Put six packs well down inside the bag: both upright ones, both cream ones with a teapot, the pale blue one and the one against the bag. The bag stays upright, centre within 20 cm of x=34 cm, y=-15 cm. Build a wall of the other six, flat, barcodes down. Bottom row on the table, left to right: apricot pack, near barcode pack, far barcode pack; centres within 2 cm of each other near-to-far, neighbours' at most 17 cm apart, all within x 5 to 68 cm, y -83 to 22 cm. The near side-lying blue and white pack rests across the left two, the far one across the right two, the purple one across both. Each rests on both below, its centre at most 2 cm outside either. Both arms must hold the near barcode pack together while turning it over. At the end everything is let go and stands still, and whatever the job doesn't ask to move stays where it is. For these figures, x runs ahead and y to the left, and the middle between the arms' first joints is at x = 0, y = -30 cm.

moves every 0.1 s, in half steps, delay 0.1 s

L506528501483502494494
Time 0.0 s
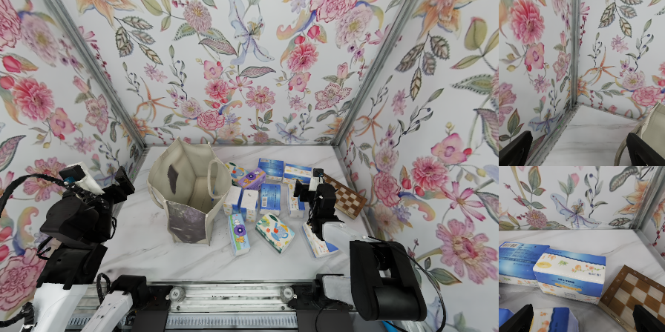C550 R561660365504533594600500496095 L392604331463501593593496538095

L512556504463504488494
L528554507445508480487
L540540509437512473487
L551526505430510470487
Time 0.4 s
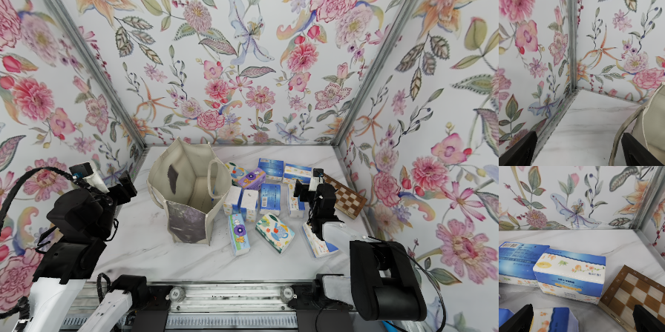C550 R561660365504533594600500496095 L395609334466524591594498535079

L553532497424508469487
L558538491419504469487
L557540484416500472489
L559532489424496478494
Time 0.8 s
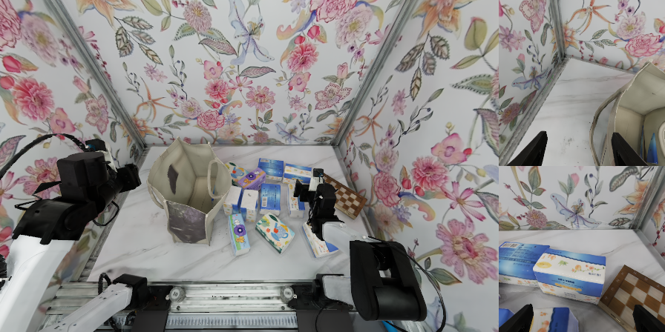C550 R561660365504533594600500496095 L405610339476559577595497531062

L558522495431494481500
L544514493450494488500
L530510490463494493500
L512512479476496495500
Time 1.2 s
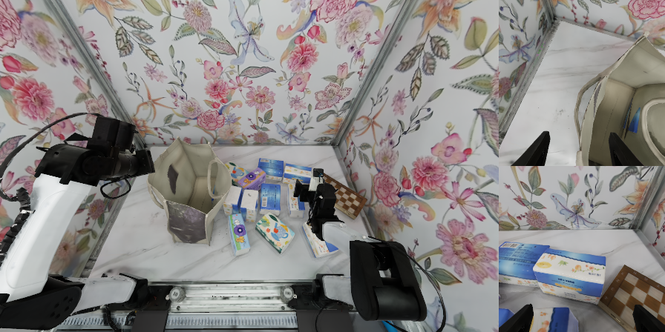C550 R561660365504533594600500496095 L414611344481579558595500532060

L504506478486496497500
L501504480492498498500
L500500487
L502498492
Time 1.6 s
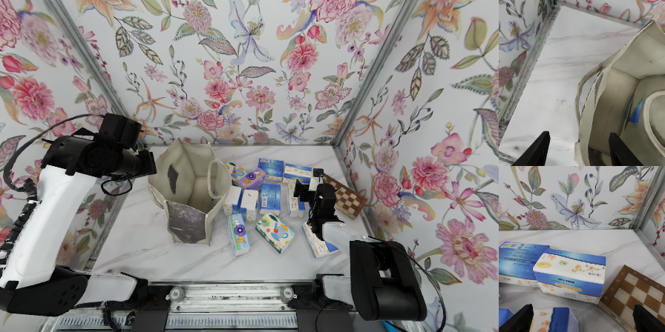C550 R561660365504533594600500496095 L414612341481583553594501533060

L503496495
L502496496
hold
hold
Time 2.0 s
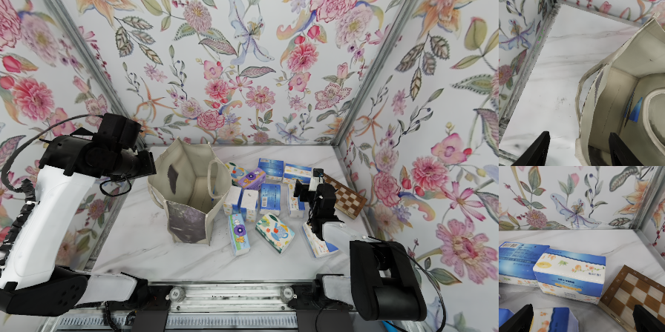C550 R561660365504533594600500496095 L414612341481583553594500534060

hold
hold
hold
L506504514507498499500
L513508529513498496500
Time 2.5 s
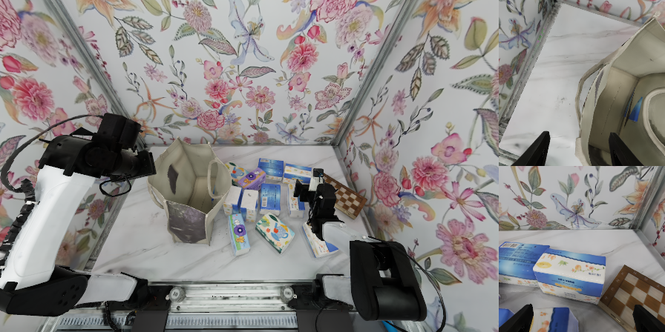C550 R561660365504533594600500496095 L414612341481583553594500534060

L508540533511496496500
L500570531507496499500
L492578521504496500500
L487568518504496500500
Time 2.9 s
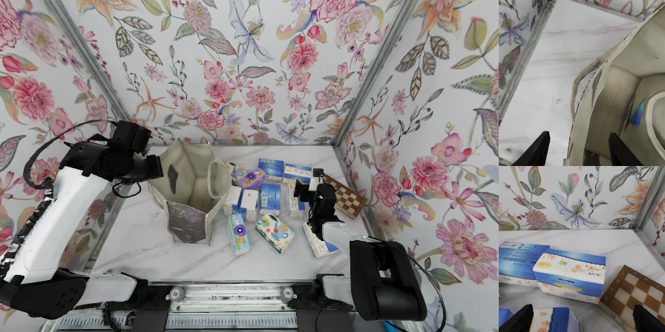C550 R561660365504533594600500496095 L416624344481585550594501534060

L486538515509498500500
L487520513509498500500
L489502508510498498500
L491494504509500500500
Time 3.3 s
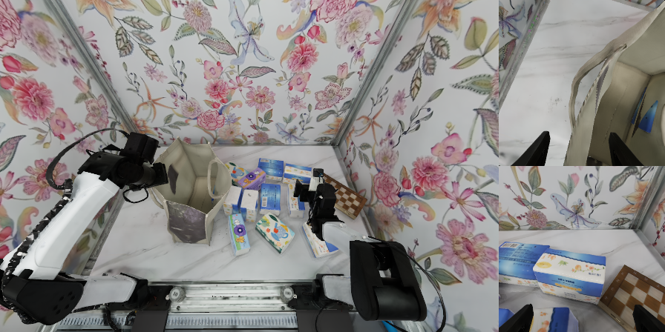C550 R561660365504533594600500496095 L415631345480585550594501535060

L490494502509500500494
L489496499506500501494
L490496497504500500487
L490496497504500502487
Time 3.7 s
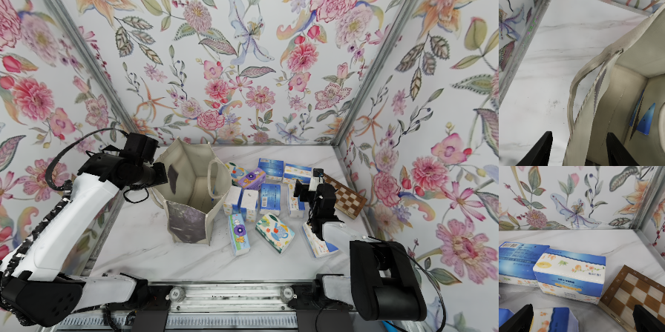C550 R561660365504533594600500496095 L415630346481584551594500535050

L492496498504500502487
L496498498502500501487
L497500501502500501487
L497500501500500500487
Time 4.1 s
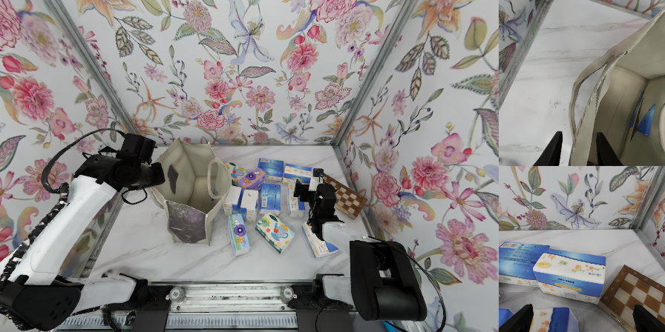C550 R561660365504533594600500496095 L414630345481583552594500535030

L497502501499500502487
L500500500500500500487
L500500500500500500488
L503500499500500500490
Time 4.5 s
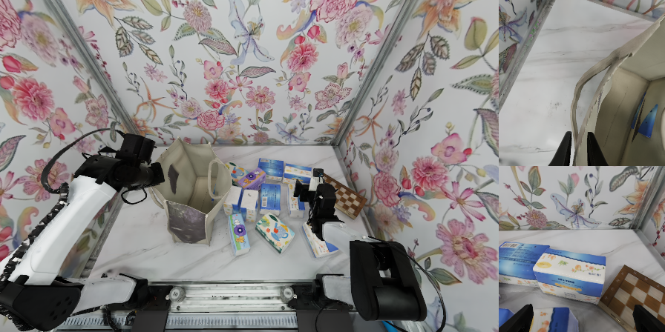C550 R561660365504533594600500496095 L413630345480582553593500536012

L504504500498502499492
L504504500498500499493
L503504499498500499495
L503504499498500499495
